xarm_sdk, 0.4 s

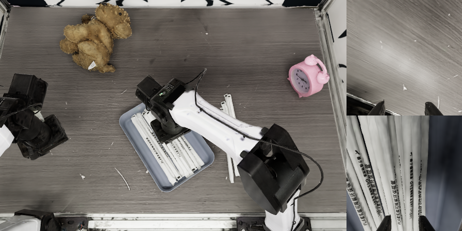R 261 -30 63, -4 -2 -100, 49 -87 0, 27. L 216 282 121, -2 0 -100, 54 -84 -1, 40. Camera 52 -29 843, 32 0 -95, 0 -100 0
right.set_servo_cartesian([260.7, -30.0, 63.1, 180.0, 2.5, 29.2])
right.set_gripper_position(276)
left.set_servo_cartesian([215.6, 282.2, 121.5, -179.3, 0.9, 33.0])
left.set_gripper_position(402)

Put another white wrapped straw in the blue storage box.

right.set_servo_cartesian([237.4, -81.1, 105.6, 180.0, 1.2, 22.9])
right.set_gripper_position(278)
left.set_servo_cartesian([215.8, 282.0, 121.4, -179.3, 0.9, 33.1])
left.set_gripper_position(407)
